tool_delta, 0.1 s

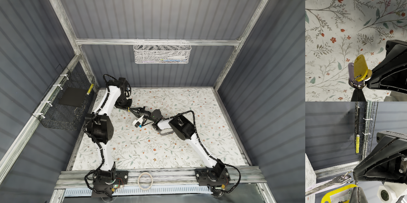R -147 725 510, -93 -34 15, 34 -94 -3, 1. L -173 709 500, 10 99 4, 98 -9 -17, 2. Camera 876, 1 78 63, 100 -1 0

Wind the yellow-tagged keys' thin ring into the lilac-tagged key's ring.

R500500500500500500499 L500503499499500500498
